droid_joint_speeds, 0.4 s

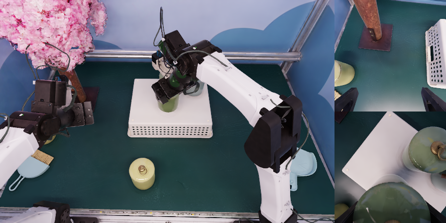R joints 37 117 119 -64 -1 -1, 392 -3 196, 33 28 -90, 63 -78 -1, 80. L joints -6 63 48 -33 -10 -12, 312 299 180, 69 10 -72, 15 -99 1, 93. Camera -104 -6 751, 60 1 -80, 2 -100 0

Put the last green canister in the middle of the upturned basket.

[0.00, -0.02, -0.31, 0.26, 0.01, 0.00, 0.58, 0.96, 0.29, 0.12, 0.23, 0.28, 0.33, 0.00]
